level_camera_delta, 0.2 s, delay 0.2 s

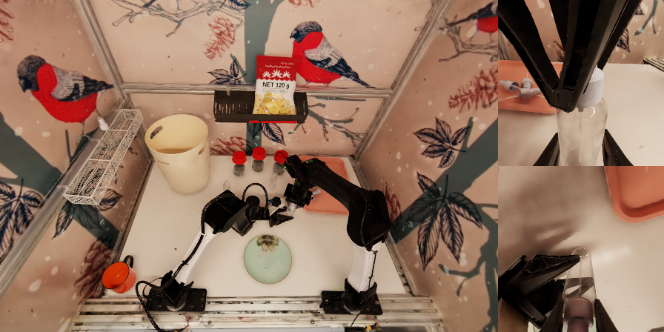R 208 803 488, -6 100 1, 92 6 -38, 28. L 201 870 484, 100 5 5, 5 1 -100, 36. Camera 916, 2 75 66, 100 -3 0

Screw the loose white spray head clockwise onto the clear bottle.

R500497502501500500512 L500500500500500500478
